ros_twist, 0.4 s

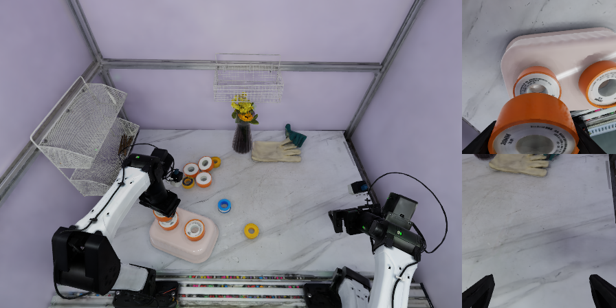R 207 -333 191, 69 12 -71, 17 -99 0, 95. L 224 264 158, -1 1 -100, -42 -91 0, 67. Camera -139 36 880, 65 0 -76, 1 -100 0

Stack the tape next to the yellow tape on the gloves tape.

right_twist: {linear: {x: 0.000, y: 0.000, z: 0.000}, angular: {x: 0.00, y: 0.00, z: 0.00}}
right_gripper: {position: 0.096}
left_twist: {linear: {x: -0.004, y: 0.000, z: -0.048}, angular: {x: 0.00, y: 0.01, z: 0.00}}
left_gripper: {position: 0.056}
